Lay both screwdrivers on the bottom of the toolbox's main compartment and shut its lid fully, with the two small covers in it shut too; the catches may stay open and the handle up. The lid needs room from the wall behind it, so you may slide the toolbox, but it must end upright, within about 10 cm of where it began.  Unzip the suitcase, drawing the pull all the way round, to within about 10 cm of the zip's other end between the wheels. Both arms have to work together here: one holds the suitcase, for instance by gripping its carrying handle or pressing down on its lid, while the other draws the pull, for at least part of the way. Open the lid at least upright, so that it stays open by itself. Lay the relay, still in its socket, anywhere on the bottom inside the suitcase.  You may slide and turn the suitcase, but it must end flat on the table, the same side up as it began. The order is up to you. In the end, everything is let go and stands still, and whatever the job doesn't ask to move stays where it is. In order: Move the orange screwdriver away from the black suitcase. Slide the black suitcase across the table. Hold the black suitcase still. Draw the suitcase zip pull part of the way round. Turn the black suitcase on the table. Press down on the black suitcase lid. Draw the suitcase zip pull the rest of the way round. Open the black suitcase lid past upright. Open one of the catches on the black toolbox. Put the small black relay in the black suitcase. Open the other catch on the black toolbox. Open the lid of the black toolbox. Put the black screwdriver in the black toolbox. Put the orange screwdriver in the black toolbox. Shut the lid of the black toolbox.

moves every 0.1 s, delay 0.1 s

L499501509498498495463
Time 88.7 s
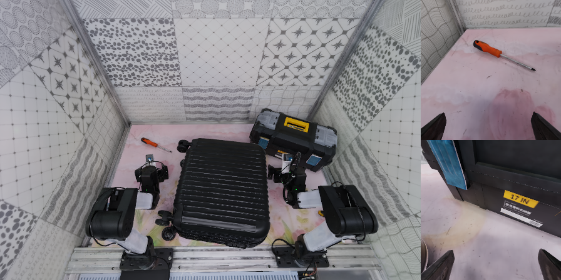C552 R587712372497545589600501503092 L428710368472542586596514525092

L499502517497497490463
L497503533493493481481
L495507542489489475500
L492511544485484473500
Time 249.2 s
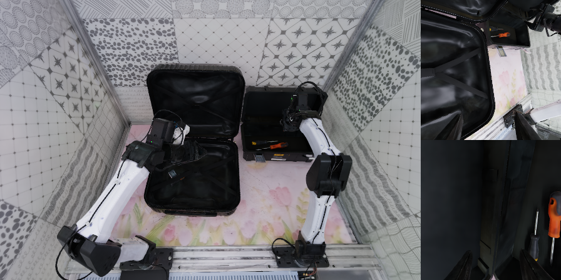C552 R597678421510571570506570429051 L491651346565565539575436483055

R477404540551498508500
R479407529545497506500
R485422515534497504500
R489434505525498502500
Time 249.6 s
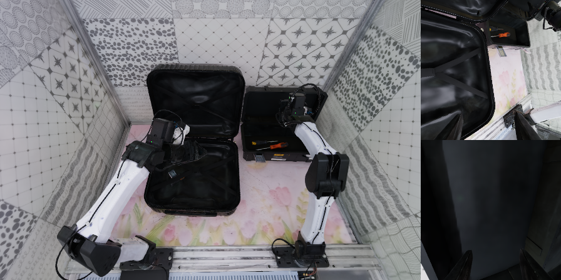C552 R591665434505540591500592460051 L491651346565565539575436483055

R492445499518498501500
R493452496515499500500
R494455495513499500500
R494456495512499499500
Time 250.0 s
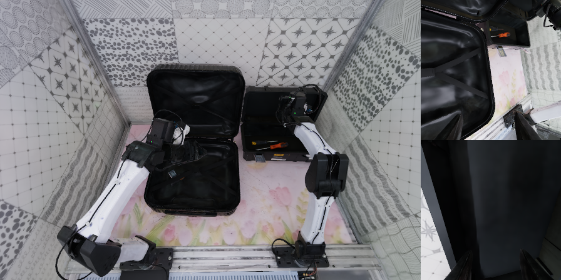C552 R590662436505535594499594465051 L491651346565565539575436483055

R494458495511499499500
R496469497509499499500
R499485499505500499500
R501501502
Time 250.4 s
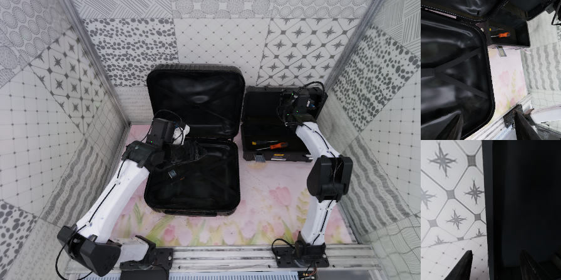C552 R589649434503524597499597476051 L491651346565565539575436483055

R501510502
R501511502497500499500
R501511502497500499500
R501511502
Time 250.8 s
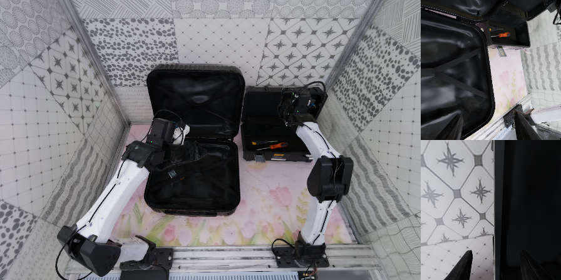C552 R588648434503523597499597477051 L491651346565565539575436483055

R501510502
R501510502
R501510501
R501509501
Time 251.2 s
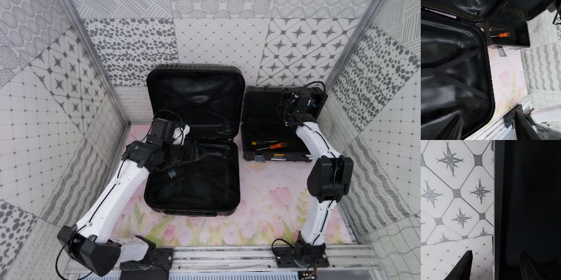C552 R588649434503523597500597477051 L491651346565565539575436483055

R501508501
R501505501
R501503500
hold
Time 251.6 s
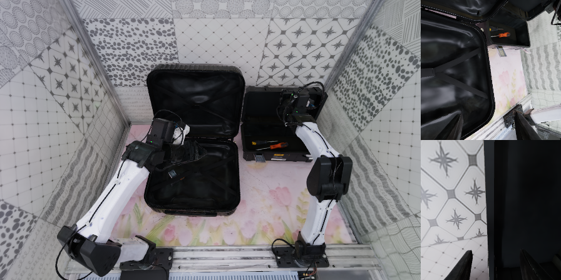C552 R588651435503525597500597475051 L491651346565565539575436483055

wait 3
R500498500
R497504509498499501500
R493510518496497502500
R494510527497497502500
